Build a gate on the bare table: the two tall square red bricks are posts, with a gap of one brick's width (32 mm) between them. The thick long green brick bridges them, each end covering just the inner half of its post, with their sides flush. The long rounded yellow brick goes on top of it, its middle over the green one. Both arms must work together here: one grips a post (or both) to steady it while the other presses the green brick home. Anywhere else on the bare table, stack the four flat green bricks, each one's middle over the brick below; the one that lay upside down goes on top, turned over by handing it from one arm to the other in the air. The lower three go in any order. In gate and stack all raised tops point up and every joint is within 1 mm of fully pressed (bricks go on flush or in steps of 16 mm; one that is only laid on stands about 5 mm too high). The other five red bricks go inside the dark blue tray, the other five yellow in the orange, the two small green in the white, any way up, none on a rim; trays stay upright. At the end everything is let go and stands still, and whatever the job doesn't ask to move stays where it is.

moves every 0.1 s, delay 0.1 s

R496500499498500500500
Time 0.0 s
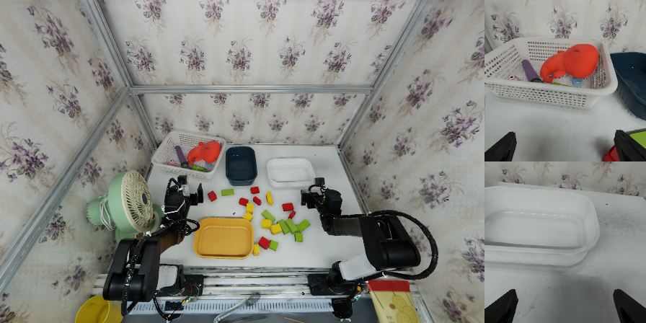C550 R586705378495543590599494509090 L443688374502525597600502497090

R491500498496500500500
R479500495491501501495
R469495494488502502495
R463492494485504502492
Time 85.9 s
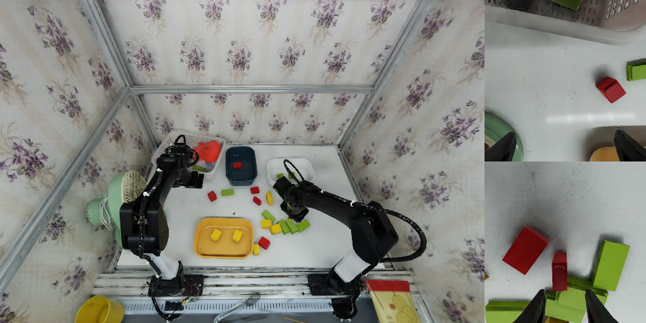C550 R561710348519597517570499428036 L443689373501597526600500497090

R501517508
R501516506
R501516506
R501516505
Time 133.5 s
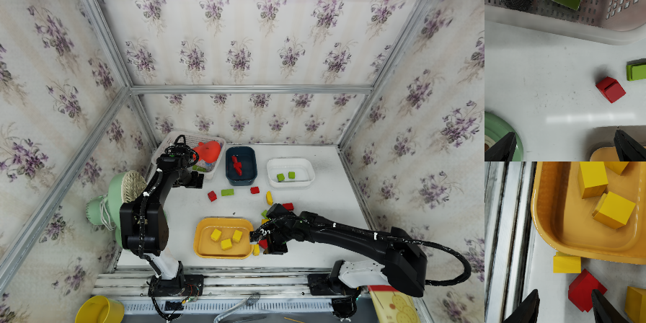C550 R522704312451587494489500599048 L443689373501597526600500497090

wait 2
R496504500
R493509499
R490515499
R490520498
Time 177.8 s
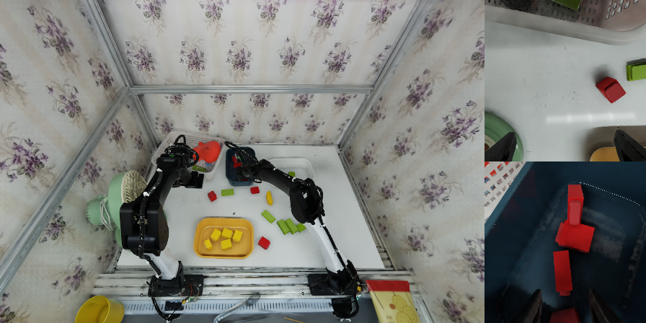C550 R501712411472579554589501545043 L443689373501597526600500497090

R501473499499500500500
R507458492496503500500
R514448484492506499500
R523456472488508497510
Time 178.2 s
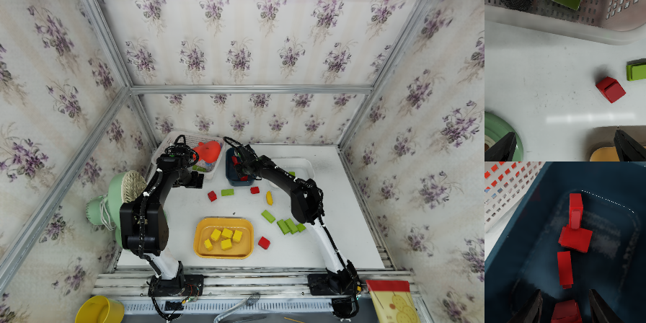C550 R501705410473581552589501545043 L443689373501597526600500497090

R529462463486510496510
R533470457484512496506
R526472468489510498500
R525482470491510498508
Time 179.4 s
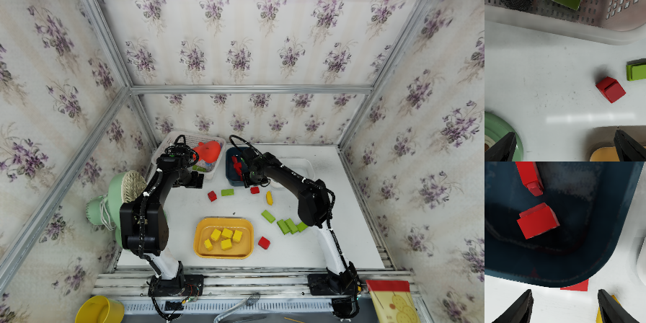C550 R516708388494596526597499526060 L443689373501597526600500497090

R508487493500506502500
R505484496501505502500
R505484496502505502500
R506485495501504502500
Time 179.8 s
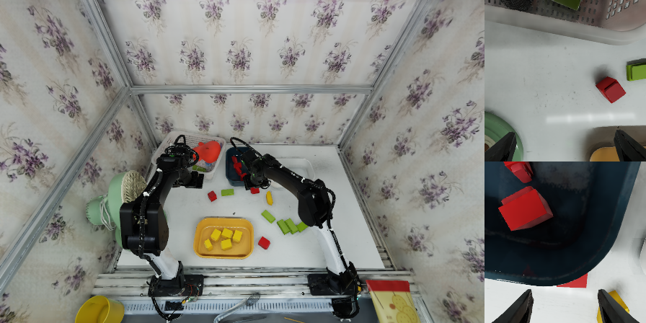C550 R517710386496597525597499523060 L443689373501597526600500497090

R507487494501504501500
R506486496501504502500
R504483498502504502500
R503481499503504503500
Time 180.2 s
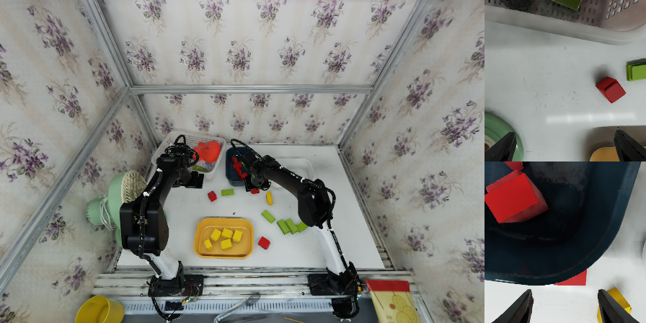C550 R518712385497597523598498522060 L443689373501597526600500497090

R503481499503503503500
R503481499503503503500
R503480500503503503500
R501481502503502503500
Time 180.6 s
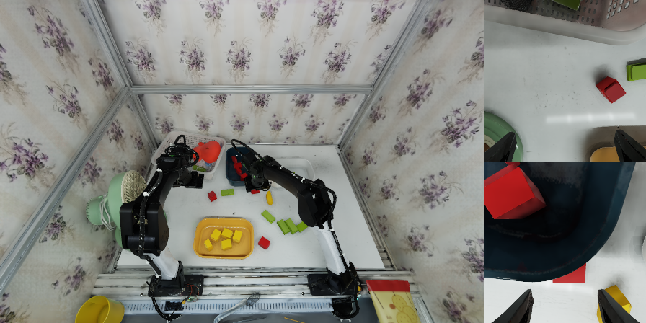C550 R519710384497597523598498521060 L443689373501597526600500497090

R501487502502501502500
R502497501
R502502500
R502503500
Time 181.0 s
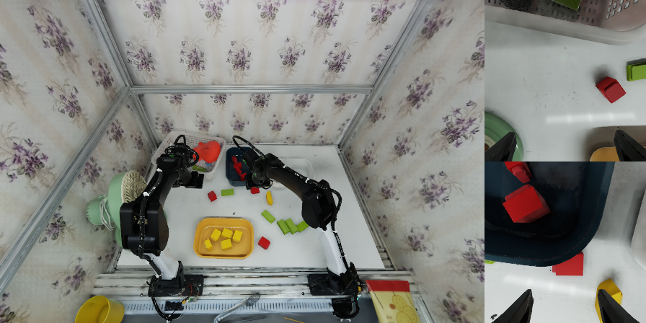C550 R519706384495597525598500520060 L443689373501597526600500497090

R501503500
R501503500
R500503499
R500503499
R500503499
R501503499
R501503499
R501510502
R501518504
R500525507
R499529510
R499530511500501500500
R499529509
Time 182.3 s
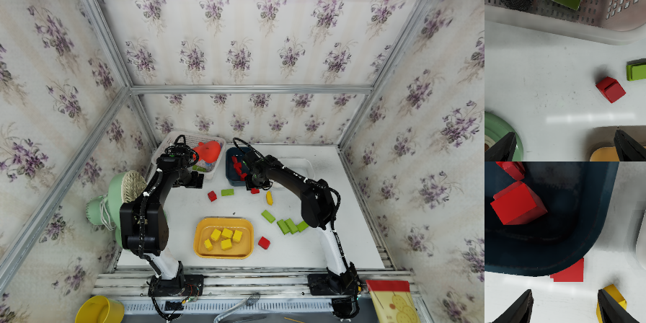C550 R519711386495597525598500519060 L443689373501597526600500497090

R499524508
R499518507
R499517507
R500518506
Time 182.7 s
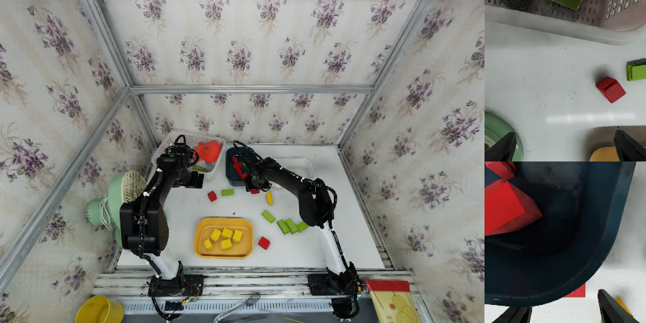C550 R519714387495596526598500518060 L443689373501597526600500497090

R500521505
R500523504
R500521504
R500517503
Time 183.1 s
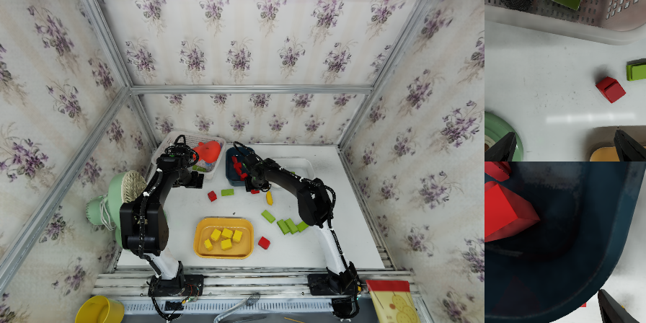C550 R519717388495596526598500518060 L443689373501597526600500497090

R500513503
R500512503
R500511502
R500511502
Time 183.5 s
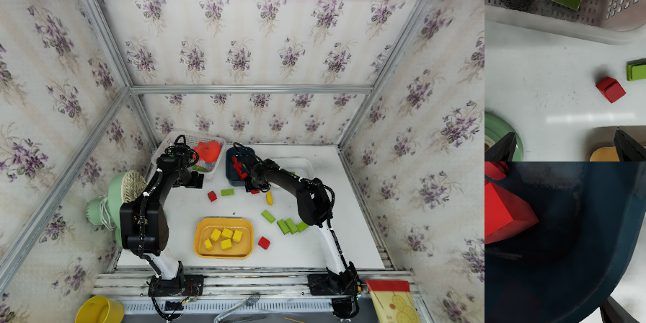C550 R519718388495596526598500518060 L443689373501597526600500497090

R500510502
R500507501
R499502501
hold
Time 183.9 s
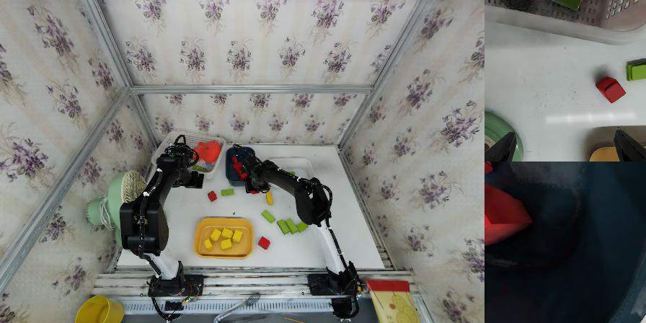C550 R519721388496597525598499518060 L443689373501597526600500497090

hold
hold
R499499500500500500460
R499499500500500500460
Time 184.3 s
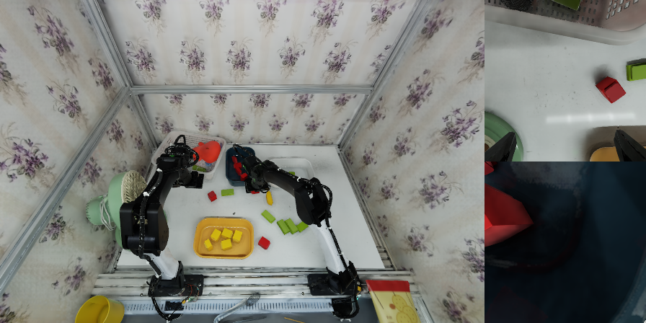C550 R519721388496597525598499519042 L443689373501597526600500497090

R499499500500500500460
R500499500500500500460
R500499500500500500460
R499495500
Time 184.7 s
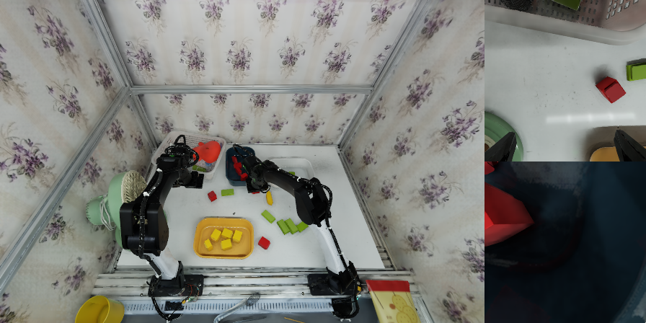C550 R519721388496597525598499519042 L443689373501597526600500497090

R500492500
R500480500502500501490
R500470499503500502490
R500457500510501506490
R499443502518502511490
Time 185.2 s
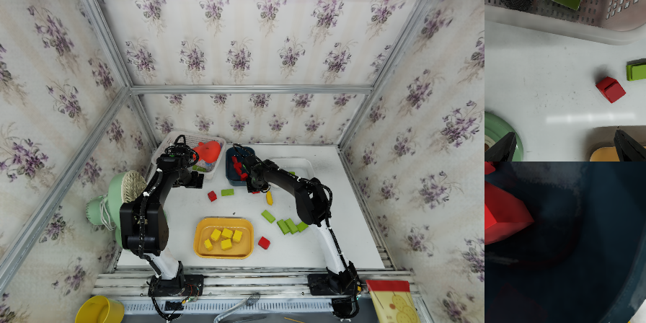C550 R519720388496597525598499519042 L443689373501597526600500497090

R498432504525503516490
R495428510529504519490
R490433518531505520490
R488440522530506519490
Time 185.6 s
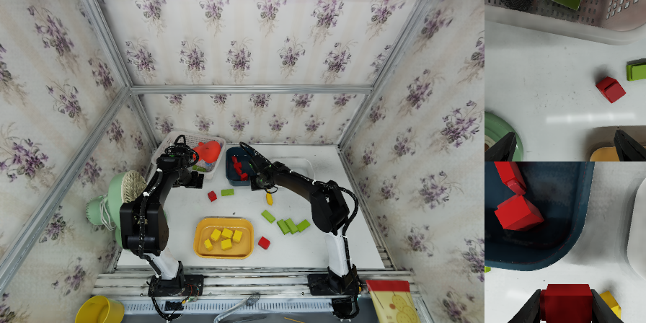C550 R521704387484589543598508518042 L443689373501597526600500497090

R482454533529508518490
R478462543527510517490
R480469541523509515490
R480477543521510513490
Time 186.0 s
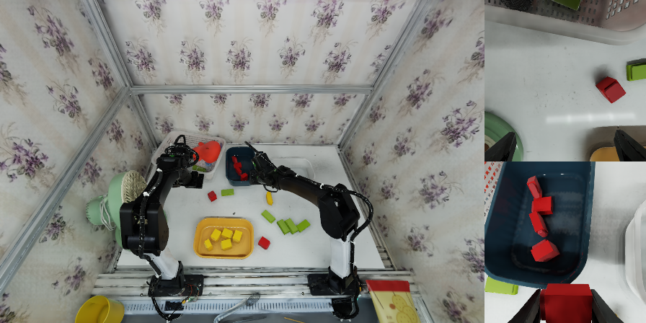C550 R517696396477574563597517516042 L443689373501597526600500497090

R479483545519510513490
R478483547519511513490
R478481548517511513490
R480479546515510511490
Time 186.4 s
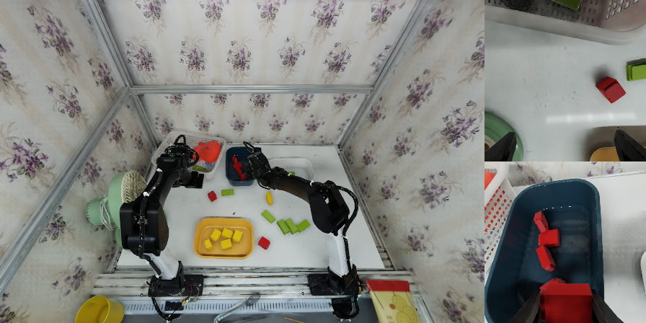C550 R511698408477564573597522511042 L443689373501597526600500497090

R482479541513509510490
R487482533510509508490
R491485527508508507490
R495487519506506506490
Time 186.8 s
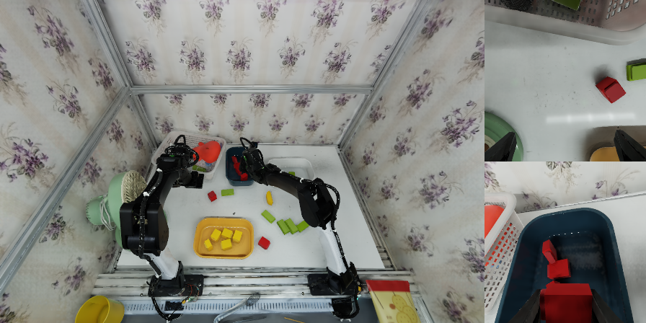C550 R506696418478556580596527507042 L443689373501597526600500497090

R497490515503506503490
R497492513500506501490
R497494513499506500490
R499498510497505499490
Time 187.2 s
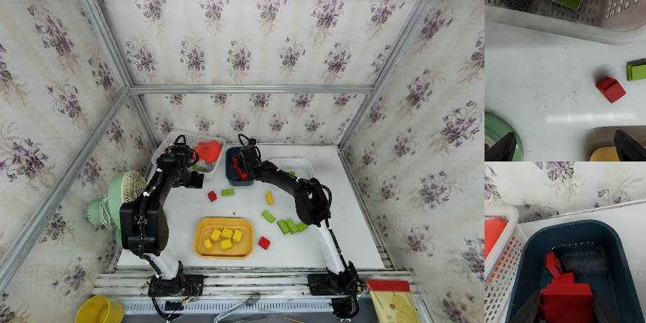C550 R504694423480555581596529505042 L443689373501597526600500497090

R501503507496505498490
R501504506495505498490
R502504505495505498490
R503503504495505497490
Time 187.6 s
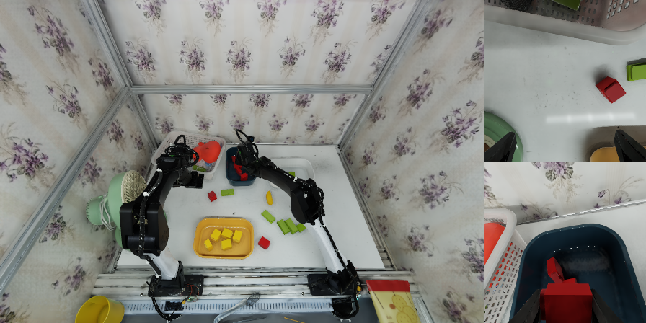C550 R503695425482559579596527502042 L443689373501597526600500497090

R504502501496504498490
R504501500498504499490
R505501499499503499490
R503498501500503500490
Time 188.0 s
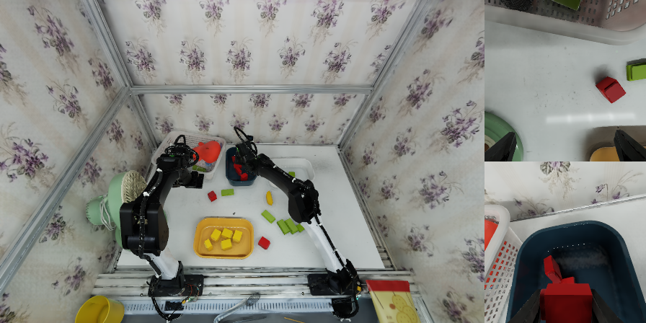C550 R503697425485563576597524500042 L443689373501597526600500497090

R502497502501503501490
R502496503502503501490
R501497502
R500497501
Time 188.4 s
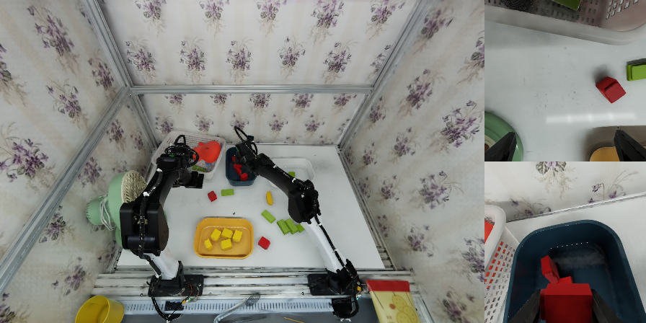C550 R504696426487563577597524497042 L443689373501597526600500497090

R499497501
R498498501
R498498500
R498498500
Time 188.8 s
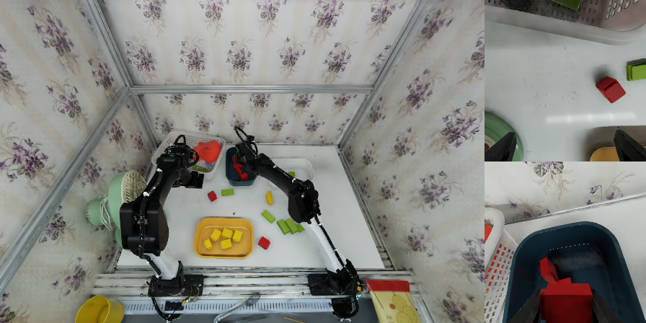C550 R504696426487562577597524497042 L443689373501597526600500497090

hold
hold
hold
hold
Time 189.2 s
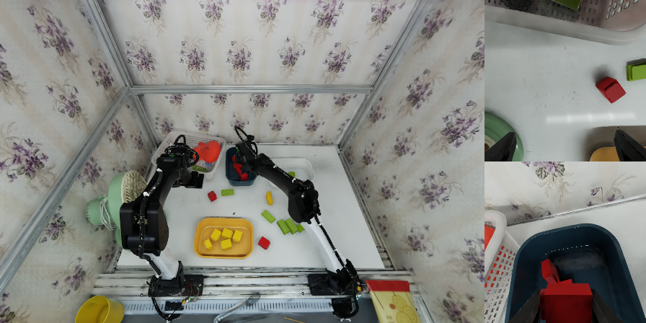C550 R504696426487561578597525497042 L443689373501597526600500497090

R498509498
R497517498
R497523498
R498522500500499501490
R498519501
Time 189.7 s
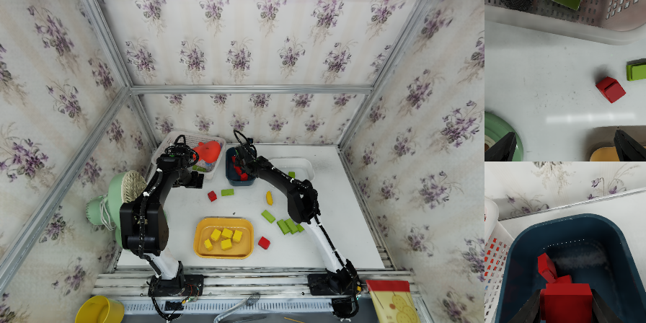C550 R503702425487562577597524497042 L443689373501597526600500497090

R499516502
R498512503
R498511503
R499512502
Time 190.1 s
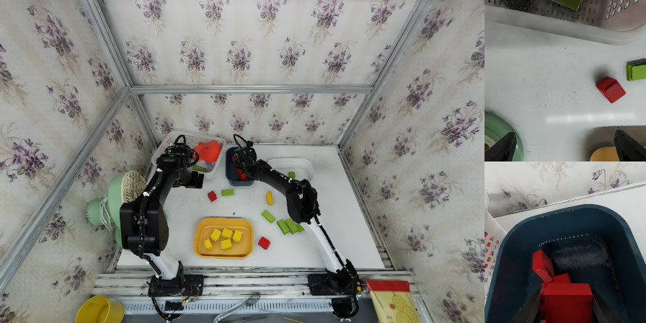C550 R503704425486561578597525497042 L443689373501597526600500497090

R500516501
R500518500
R500519500
R500516500
